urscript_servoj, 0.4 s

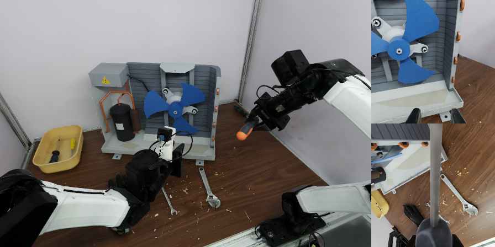R joints 3 56 75 -75 -15 66, 215 -249 282, 49 28 -82, -69 -44 -57, 25. L joints -57 82 29 52 -16 0, 265 -17 217, 75 -66 -5, -66 -75 -1, 30. Camera -191 114 657, 76 -27 -59, -34 -94 0
servoj([0.0600, 0.9725, 1.3051, -1.3055, -0.2615, 1.1566]) # right
rq_move(188) # right
servoj([-0.9875, 1.4348, 0.5117, 0.9008, -0.2804, 0.0006]) # left
rq_move(173) # left

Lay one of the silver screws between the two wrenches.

servoj([-0.1084, 0.9817, 1.3046, -1.3972, -0.4076, 0.9313]) # right
rq_move(255) # right
servoj([-0.9934, 1.4426, 0.5205, 0.9291, -0.3040, 0.0098]) # left
rq_move(172) # left
